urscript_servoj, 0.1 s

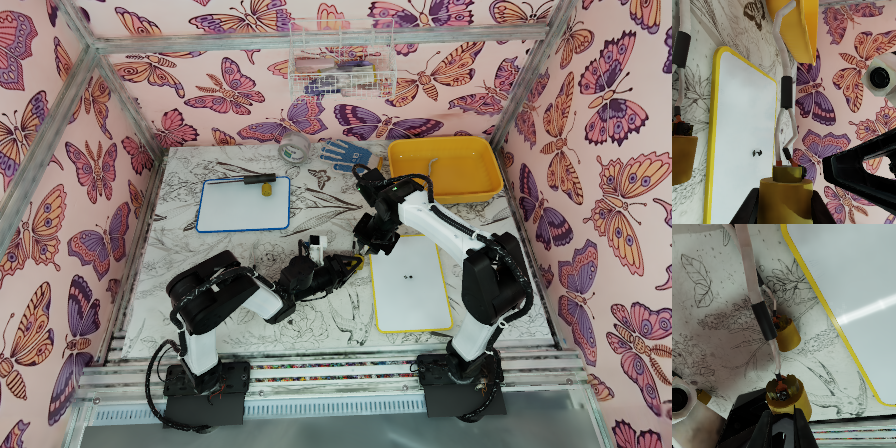R joints 30 99 79 -62 -15 65, 275 -89 128, -2 29 -96, -55 -80 -23, 13. L joints -53 109 31 65 11 -83, 252 -67 93, 45 -87 -22, 4 -23 97, 30. Camera -150 -9 974, 51 -1 -86, -4 -100 -1
servoj([0.5317, 1.7221, 1.3842, -1.0866, -0.2566, 1.1326]) # right
rq_move(219) # right
servoj([-0.9184, 1.8979, 0.5373, 1.1283, 0.1849, -1.4444]) # left
rq_move(171) # left

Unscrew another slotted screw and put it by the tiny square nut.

servoj([0.5296, 1.7217, 1.3714, -1.0746, -0.2551, 1.1361]) # right
rq_move(217) # right
rq_move(255) # left
